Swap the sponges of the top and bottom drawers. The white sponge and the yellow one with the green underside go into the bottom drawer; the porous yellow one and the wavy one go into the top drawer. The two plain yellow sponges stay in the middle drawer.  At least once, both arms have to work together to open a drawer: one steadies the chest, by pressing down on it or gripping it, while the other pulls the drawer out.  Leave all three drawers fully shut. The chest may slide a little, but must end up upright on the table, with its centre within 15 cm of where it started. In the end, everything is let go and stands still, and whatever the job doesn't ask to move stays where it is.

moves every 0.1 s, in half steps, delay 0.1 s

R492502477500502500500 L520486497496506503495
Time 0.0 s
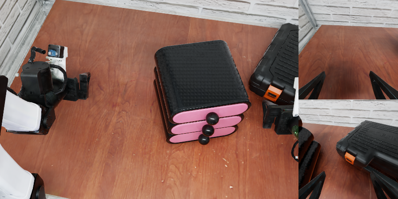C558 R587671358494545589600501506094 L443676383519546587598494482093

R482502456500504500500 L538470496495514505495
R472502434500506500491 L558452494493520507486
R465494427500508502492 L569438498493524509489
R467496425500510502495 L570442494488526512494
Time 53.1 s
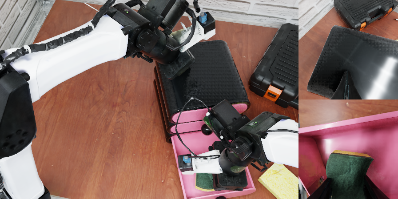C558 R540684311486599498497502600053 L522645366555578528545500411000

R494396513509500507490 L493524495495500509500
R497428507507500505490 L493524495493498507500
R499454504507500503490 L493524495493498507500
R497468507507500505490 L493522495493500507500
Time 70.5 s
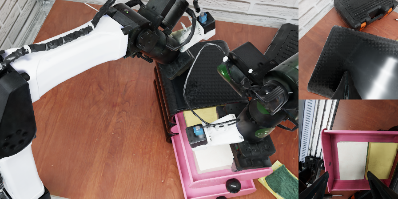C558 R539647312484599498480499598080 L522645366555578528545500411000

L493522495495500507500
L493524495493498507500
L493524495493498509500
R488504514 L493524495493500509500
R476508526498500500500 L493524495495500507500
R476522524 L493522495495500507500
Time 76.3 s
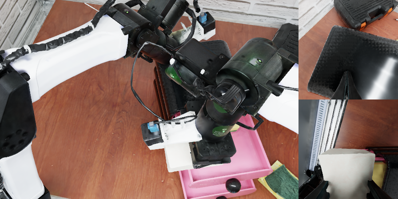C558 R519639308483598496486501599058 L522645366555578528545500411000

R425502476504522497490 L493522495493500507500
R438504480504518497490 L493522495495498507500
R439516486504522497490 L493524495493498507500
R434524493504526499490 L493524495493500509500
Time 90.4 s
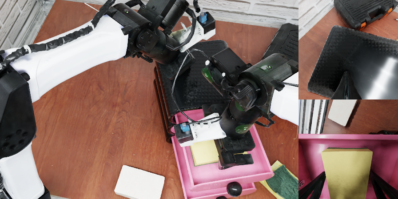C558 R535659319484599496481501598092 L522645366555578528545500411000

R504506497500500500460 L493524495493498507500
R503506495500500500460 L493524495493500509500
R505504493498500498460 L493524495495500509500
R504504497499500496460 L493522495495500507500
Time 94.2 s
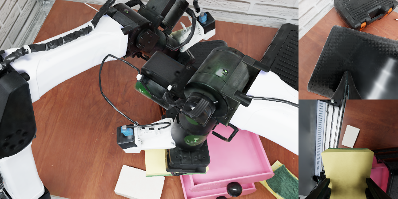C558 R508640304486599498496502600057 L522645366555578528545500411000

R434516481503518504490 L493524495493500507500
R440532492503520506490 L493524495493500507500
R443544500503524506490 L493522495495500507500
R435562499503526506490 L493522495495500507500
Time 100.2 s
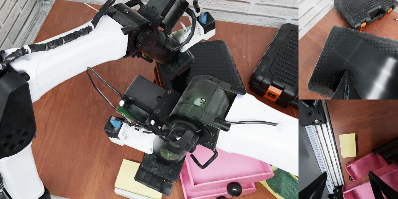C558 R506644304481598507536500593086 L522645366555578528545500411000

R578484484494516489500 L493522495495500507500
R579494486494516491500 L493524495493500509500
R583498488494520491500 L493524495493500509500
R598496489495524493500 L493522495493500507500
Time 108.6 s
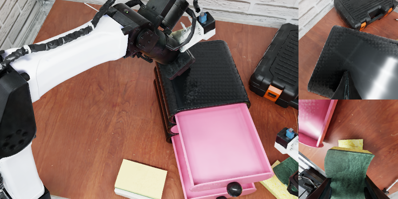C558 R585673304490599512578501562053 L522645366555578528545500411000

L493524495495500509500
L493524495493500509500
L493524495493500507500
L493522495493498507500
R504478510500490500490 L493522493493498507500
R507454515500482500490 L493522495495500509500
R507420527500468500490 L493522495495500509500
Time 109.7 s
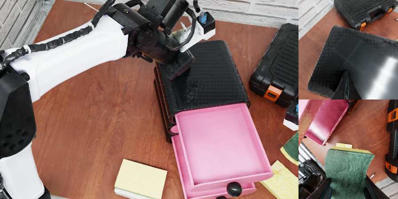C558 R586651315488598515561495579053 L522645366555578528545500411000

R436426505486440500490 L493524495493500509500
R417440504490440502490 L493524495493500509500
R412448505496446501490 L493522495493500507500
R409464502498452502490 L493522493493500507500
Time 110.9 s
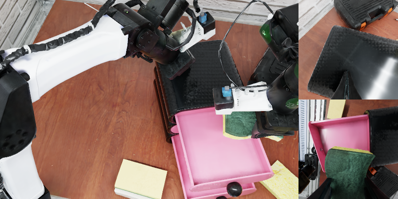C558 R545635321481598503491495600053 L522645366555578528545500411000

R437550509493472493490 L493522495495500509500
R447562511495472493490 L493522495495500507500
R467564510497480494490 L493524495493500507500
R483568507497488494490 L493524495493498507500
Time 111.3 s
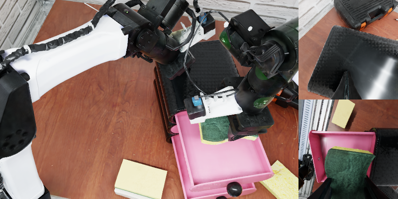C558 R536641322483598497477499597053 L522645366555578528545500411000

R497576505497494496490 L493524495493498507500
R501582504 L493522495495500509500
R503580504 L493522495495500507500
R503568508 L493522495493500507500
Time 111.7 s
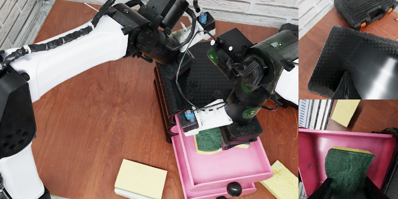C558 R537653321486599492475504597053 L522645366555578528545500411000

R500540510507498503490 L493524495493500507500
R497520509509498503490 L493522495495498507500
R497506507507498503490 L493524495493500507500
R500504502 L493524495493500509500
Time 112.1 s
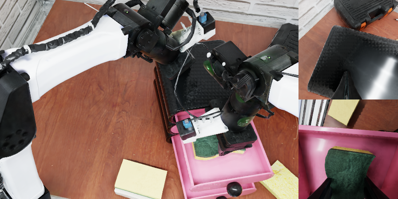C558 R536658322485599495474501597053 L522645366555578528545500411000

R504506499502500500529 L493522495495500509500
R504506497502500500529 L493522495493500507500
R506504497500500498525 L493522495493498507500
R504502499 L493522495493498507500
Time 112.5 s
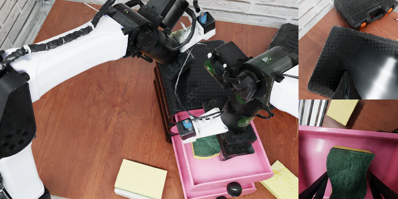C558 R536658322484599495474501597080 L522645366555578528545500411000

L493524495495500509500
L493522495495500509500
R504476497 L493524495493500507500
R503452493 L493524495493498507500
R505428491 L493524495493498507500
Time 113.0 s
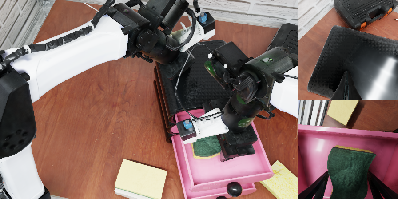C558 R536655322484599496474500597080 L522645366555578528545500411000

R504418489 L493524495493500509500
R509442484 L493522495495500509500
R511470484 L493522495495500507500
R514494473495504495490 L493524495493498507500
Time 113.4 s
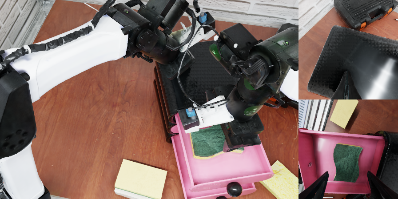C558 R536646322483599496474499597079 L522645366555578528545500411000

R511500468497506496490 L493522495493498507500
R509502460498506498483 L493524495495500509500
R507502458498508498488 L493524495495500509500
R506504462500508498482 L493524495493500507500
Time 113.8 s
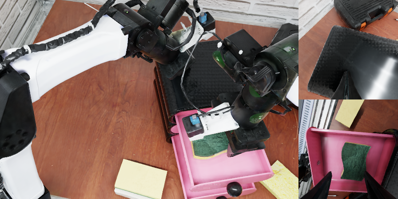C558 R538646316484599496474500597060 L522645366555578528545500411000

R504506465500510498488 L493522495493498507500
R504508467500510498483 L493522495493498507500
R503506469500510498489 L493522495495500509500
R505508469500512498483 L493522495495500509500
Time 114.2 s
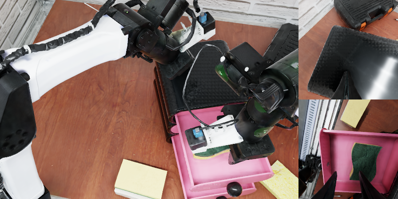C558 R539647310484599495477501597039 L522645366555578528545500411000

R505508469500512500488 L493522495495500507500
R504508467500512500483 L493524495493498507500
R503506469500510500489 L493524495493498507500
R499504480500508498494 L493524495493500509500
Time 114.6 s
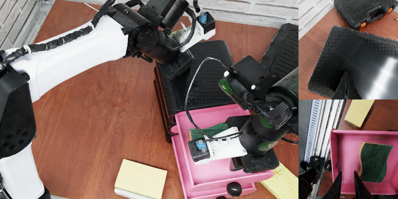C558 R540648304484599496480501598018 L522645366555578528545500411000

R499504492500508498500 L493522495495500509500
R498524500500506498500 L493522495495500507500
R498542502 L493522495493500507500
R499556504 L493524493493498507500
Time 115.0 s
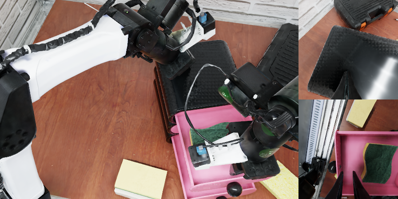C558 R540651303485599495481502598018 L522645366555578528545500411000

R493558509 L493522493493498507500
R492538512504504501500 L493524495495500509500
R495520505 L493524495495500509500
R496504511500504500516 L493522495495500507500
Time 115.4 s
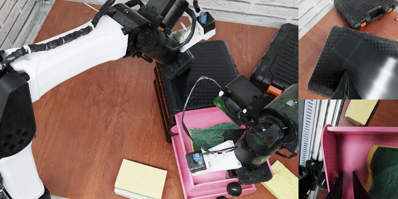C558 R540658304484599496481501598017 L522645366555578528545500411000

R495500519500504500516 L493522495493498507500
R496498521496504499527 L493522495493498507500
R495498519493502497518 L493524495495500507500
R493498519491502497528 L493522495495500507500
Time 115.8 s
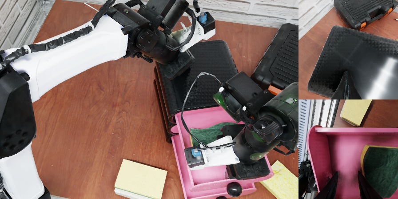C558 R539657308484599500482497598049 L522645366555578528545500411000

R495498519491500497518 L493524495495500509500
R494496521492500499527 L493524495493500509500
R493498519492500499518 L493524495493498507500
R493496515494500501510 L493522495493498507500
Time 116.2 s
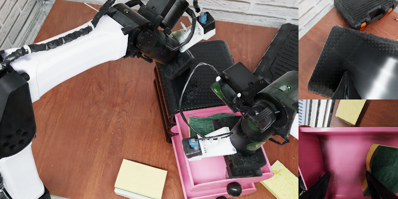C558 R539657312484599499483498599084 L522645366555578528545500411000

R495500505492498499500 L493522495495500507500
R494500501494498501500 L493522495495500507500
R494500501 L493524495495500509500
R494478499 L493524495493500507500
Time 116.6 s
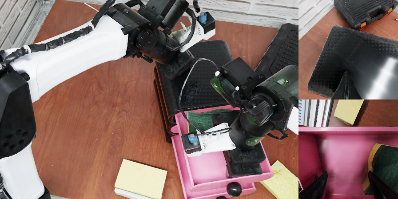C558 R539656313485599498482499598084 L522645366555578528545500411000

R495454497 L493522495493498507500
R497436494 L493522495493498507500
R500432488 L493524495495500509500
R503458483491502497500 L493522495495500509500
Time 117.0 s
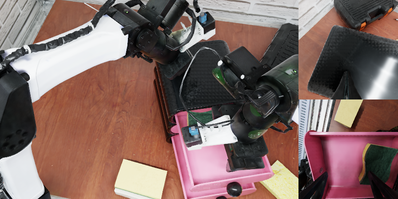C558 R537647314483598500482497598084 L522645366555578528545500411000

R505482483491502495500 L493524495495500507500
R506502487491502495500 L493522495493500507500
R503504491491502497500 L493524495493498507500
R499504496493502497500 L493522495495498507500
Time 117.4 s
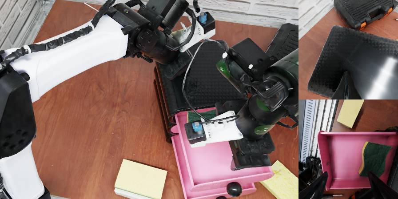C558 R538645312484599498482499598084 L522645366555578528545500411000

R497504496 L493524495495500509500
R496502499 L493524495495500509500
L493524495493500507500
L493524495493500507500
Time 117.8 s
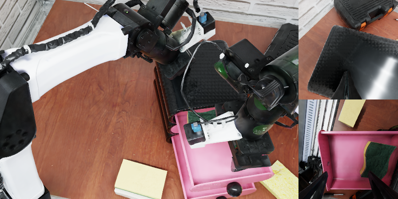C558 R538645312485599496482501598084 L522645366555578528545500411000

L493524495493498507500
L493522495495500507500
L493522495495500507500
L493522495495500507500
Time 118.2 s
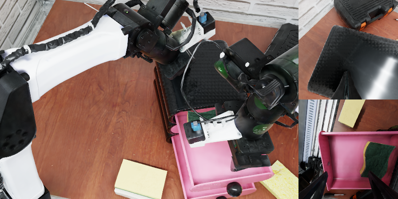C558 R538645312485599496483501599084 L522645366555578528545500411000

R518496497500508500500 L493524495493500507500
R538492496500514500500 L493522495493498507500
R563490489500526500500 L493522495495498507500
R586488483502532500500 L493522495495500509500
R577490479502528500500 L493524495495500509500
R577498479500528500500 L493524495495500507500
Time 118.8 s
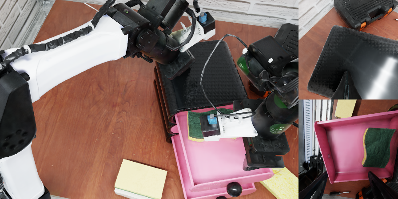C558 R549643312483599499499500600084 L522645366555578528545500411000

R580510482498530498500 L493522495493498507500
R574514483498528498500 L493524495493498507500
R577520485500530498500 L493522495495500507500
R577524487500528500500 L493522495495500509500
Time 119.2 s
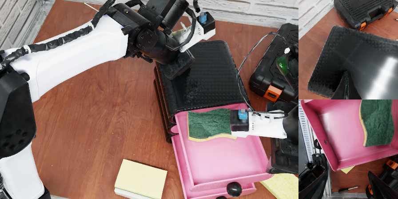C558 R561644311484599502517501598084 L522645366555578528545500411000

R569528488500524500500 L493524495495500509500
R568534494502524500505 L493524495493500507500
R564542497504524499505 L493522495493498507500
R555542499506520499500 L493524495493498507500
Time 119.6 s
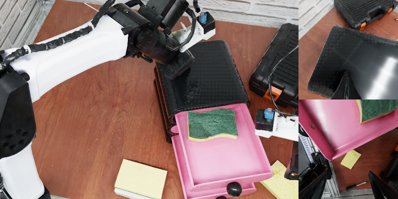C558 R573649309485599502535504593088 L522645366555578528545500411000

R555550503508524499500 L493524495495500509500
R552558505508524499500 L493522495495500509500
R545554504508522499500 L493522495495500507500
R540562507510524498500 L493522495493498507500
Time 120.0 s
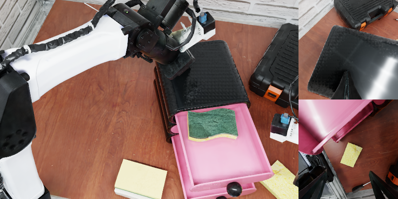C558 R582657307485599503551505586088 L522645366555578528545500411000

R534570510510526498500 L493524495493498507500
R528566507510524498500 L493524495493500509500
R518564511510526498500 L493524495495500509500
R510558512511524496500 L493522495495500507500
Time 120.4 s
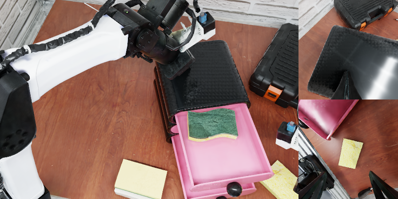C558 R586668307486599505562505579088 L522645366555578528545500411000

R506554509510524496500 L493522495495498507500
R506546509510522496500 L493522495493498507500
R508534511510518496500 L493524495493500509500
R506528509510514496500 L493524495495500509500
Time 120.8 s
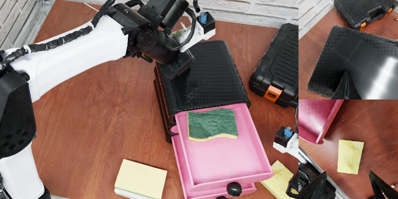C558 R586676306486599507570504571088 L522645366555578528545500411000

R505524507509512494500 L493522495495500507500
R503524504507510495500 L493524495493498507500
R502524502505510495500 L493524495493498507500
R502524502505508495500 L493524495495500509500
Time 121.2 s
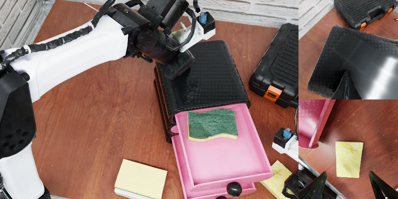C558 R586678307487599509574504567088 L522645366555578528545500411000

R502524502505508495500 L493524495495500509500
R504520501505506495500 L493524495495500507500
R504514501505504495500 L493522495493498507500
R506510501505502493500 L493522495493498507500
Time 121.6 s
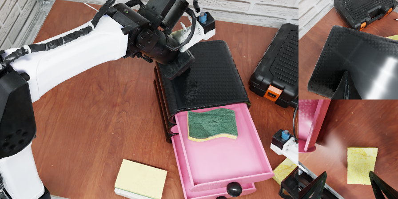C558 R585681307487599510576503565088 L522645366555578528545500411000

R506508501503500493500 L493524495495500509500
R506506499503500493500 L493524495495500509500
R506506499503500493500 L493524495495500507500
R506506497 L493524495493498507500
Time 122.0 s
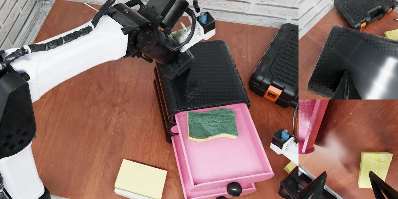C558 R585681307488599511577502564088 L522645366555578528545500411000

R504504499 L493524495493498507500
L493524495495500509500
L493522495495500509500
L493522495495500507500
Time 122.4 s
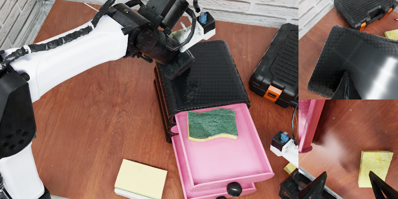C558 R586682306490599511577500564088 L522645366555578528545500411000

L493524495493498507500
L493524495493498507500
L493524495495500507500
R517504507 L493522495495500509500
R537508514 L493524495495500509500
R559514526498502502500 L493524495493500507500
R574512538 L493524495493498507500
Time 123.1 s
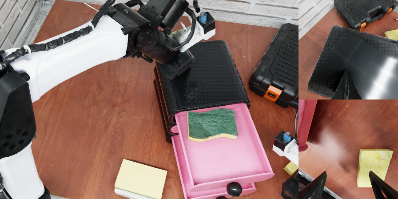C558 R590684306490599509579502561088 L522645366555578528545500411000

R565504546506496501500 L493522495493498507500
R559500549511494502500 L493524495495500509500
R554500543511492502500 L493524495495500509500
R536498532509492503500 L493524495495500507500
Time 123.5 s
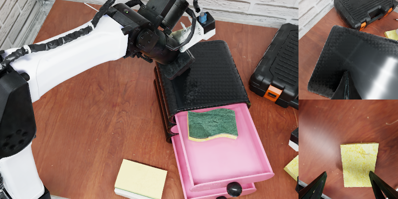C558 R602686312491599509581502559088 L522645366555578528545500411000

R521496525507492503500 L493522495493498507500
R505492517507492503500 L493524495493498507500
R500492514505494503500 L493524495495500509500
R500508514505496503500 L493524495495500509500
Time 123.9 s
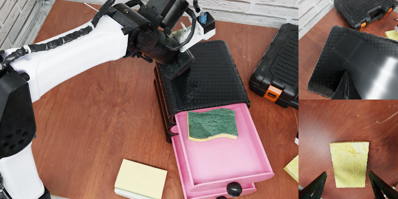C558 R603686312491599510580501560088 L522645366555578528545500411000

R500524512505496503500 L493524495495500509500
R500538512 L493522495493498507500
R499548504 L493524495493498507500
R498536500 L493524495493500509500
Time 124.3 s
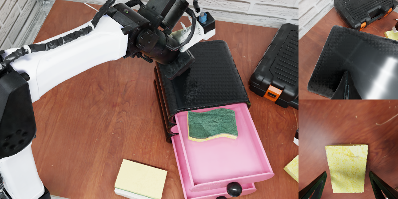C558 R604690314491599511579501561088 L522645366555578528545500411000

R498520502 L493524495495500509500
R499508506 L493522495495500507500
R496508501 L493524495493498507500
R495508497 L493524495493498507500
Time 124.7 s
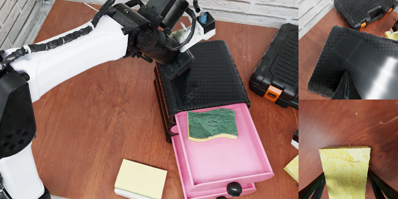C558 R604692315491599513579499561088 L522645366555578528545500411000

R495508495 L493522495495500507500
R493508495499498504460 L493524495495500509500
R493508495497498505460 L493524495495500509500
R497508492496500503460 L493524495493500507500
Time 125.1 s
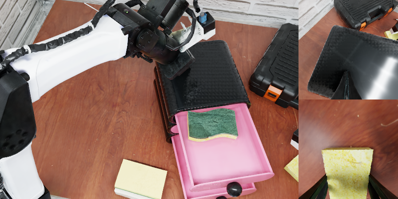C558 R603692315490599513578500562063 L522645366555578528545500411000

R497506492496500501460 L493522495493498507500
R497506494496500501460 L493522495493498507500
R497506494496500501460 L493522495495500509500
R499490494 L493524495495500509500
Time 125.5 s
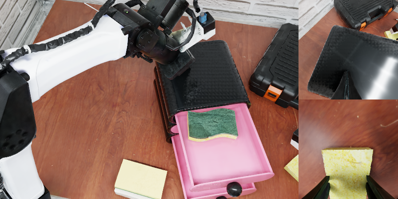C558 R603692315490599513578500562063 L522645366555578528545500411000

R501474494 L493524495495500507500
R501446494 L493522495493498507500
R501420496 L493524495493498507500
R502412500 L493522495495500507500
R499420496 L493522495495500507500
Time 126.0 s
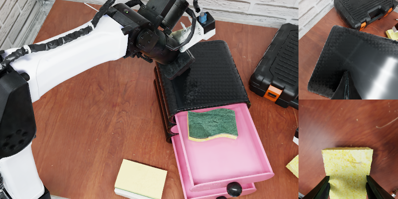C558 R604684316490599514578500562063 L522645366555578528545500411000

R496450489 L493524495493500509500
R496470487 L493524495493500509500
R498480488 L493522495495500507500
R501480496 L493522495495498507500
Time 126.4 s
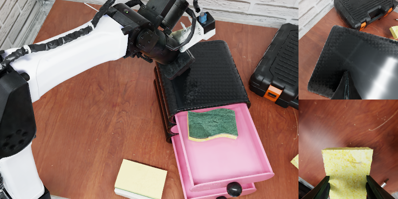C558 R603680314488599511578503562063 L522645366555578528545500411000

R504480499 L493524495493498507500
R505480503 L493524495493500507500
R505482503 L493524495495500509500
R504490501 L493524495495500509500
